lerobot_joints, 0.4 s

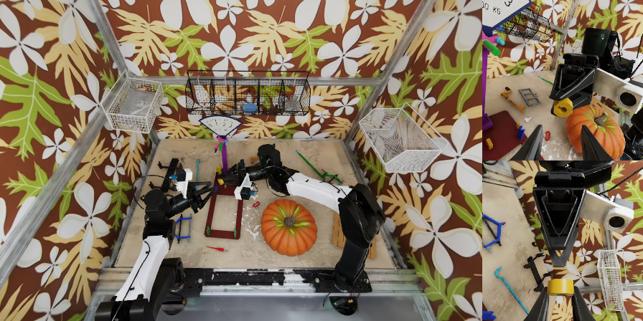R joints 42 106 76 15 -54 -84, 287 131 268, -11 98 -16, 30 19 94, 22. L joints 4 48 19 31 61 -23, 253 175 268, 54 -84 0, -78 -50 37, 38. Camera -118 66 881, 63 0 -78, 0 -100 0
{"right_j1.pos": 41.8, "right_j2.pos": 106.1, "right_j3.pos": 75.8, "right_j4.pos": 15.3, "right_j5.pos": -53.7, "right_j6.pos": -84.3, "right_grip.pos": 24, "left_j1.pos": 4.4, "left_j2.pos": 47.9, "left_j3.pos": 19.5, "left_j4.pos": 30.5, "left_j5.pos": 61.2, "left_j6.pos": -23.1, "left_grip.pos": 41}

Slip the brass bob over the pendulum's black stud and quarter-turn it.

{"right_j1.pos": 41.8, "right_j2.pos": 106.1, "right_j3.pos": 75.7, "right_j4.pos": 15.4, "right_j5.pos": -53.7, "right_j6.pos": -84.3, "right_grip.pos": 0, "left_j1.pos": -0.2, "left_j2.pos": 47.2, "left_j3.pos": 21.0, "left_j4.pos": 26.3, "left_j5.pos": 55.3, "left_j6.pos": -20.3, "left_grip.pos": 42}
